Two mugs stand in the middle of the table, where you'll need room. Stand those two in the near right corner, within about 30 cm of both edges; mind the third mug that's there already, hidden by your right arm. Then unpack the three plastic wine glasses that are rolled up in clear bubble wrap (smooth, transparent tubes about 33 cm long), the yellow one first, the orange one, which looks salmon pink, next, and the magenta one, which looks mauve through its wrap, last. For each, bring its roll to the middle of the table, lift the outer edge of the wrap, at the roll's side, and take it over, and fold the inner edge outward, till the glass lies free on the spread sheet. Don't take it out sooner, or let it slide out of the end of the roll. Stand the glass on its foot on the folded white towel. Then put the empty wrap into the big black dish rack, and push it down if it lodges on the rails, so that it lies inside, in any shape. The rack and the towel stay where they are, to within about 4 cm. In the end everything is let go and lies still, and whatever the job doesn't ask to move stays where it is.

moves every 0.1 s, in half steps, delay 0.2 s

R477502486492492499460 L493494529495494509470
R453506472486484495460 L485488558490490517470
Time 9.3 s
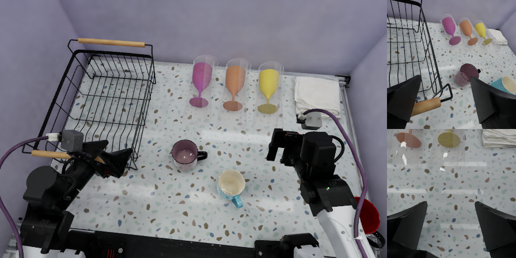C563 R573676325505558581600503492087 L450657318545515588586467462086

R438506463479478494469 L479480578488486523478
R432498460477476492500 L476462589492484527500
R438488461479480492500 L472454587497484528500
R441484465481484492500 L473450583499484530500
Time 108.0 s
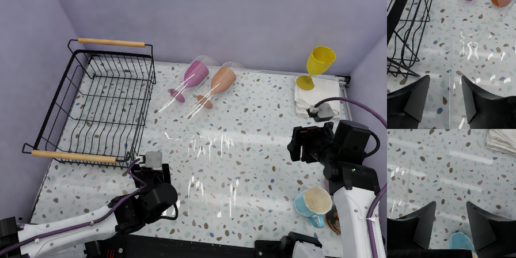C563 R582674326488566574599500515056 L471694314497540592600501503056

R496500500
hold
hold
hold
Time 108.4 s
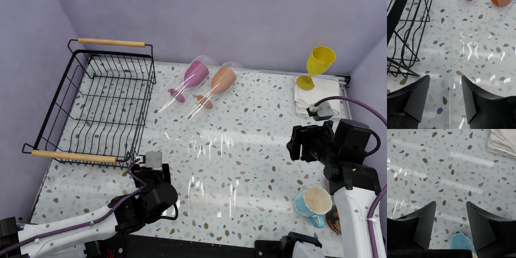C563 R581673326487566574599501517056 L471694314497540592600501503056

L502524504
L505542506
L505556508
L507546507
L511532511
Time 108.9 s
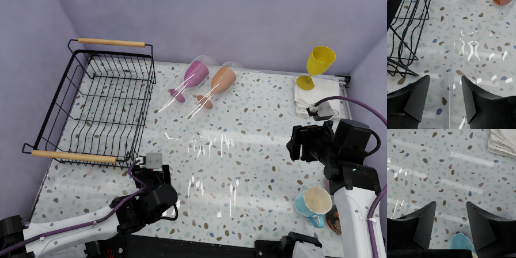C563 R581673326487566574599501517056 L470699314496540591600502503056

L511522513
L507524511
L501524510
L501520510
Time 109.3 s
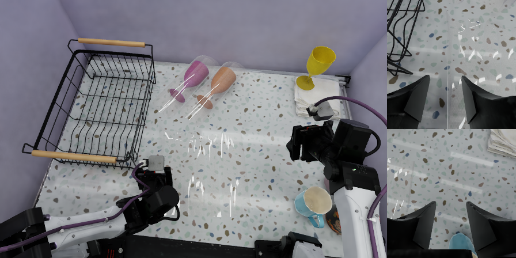C563 R581673326487566574599501517056 L472704314497540592600501503056

L501518510
L501520508
L501522508
L501516506
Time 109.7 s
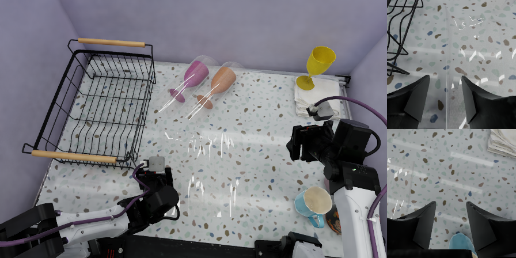C563 R581673326487566574599501517056 L472707315498540592600500503056

L501510506
L498504504
L498504504
L496506504
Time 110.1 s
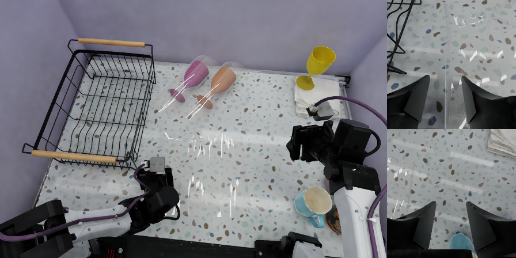C563 R581673326487566574599501517056 L472708315498539592600499503056

L496506504
L496506502
L498504502
hold
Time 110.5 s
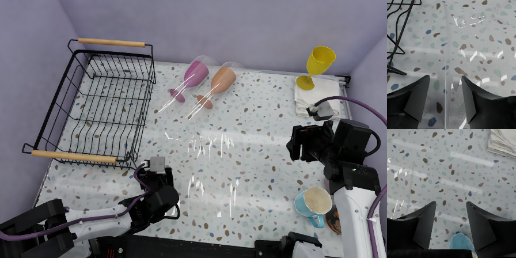C563 R581673326487566574599501517056 L472709316498540592600501502056

hold
hold
hold
hold
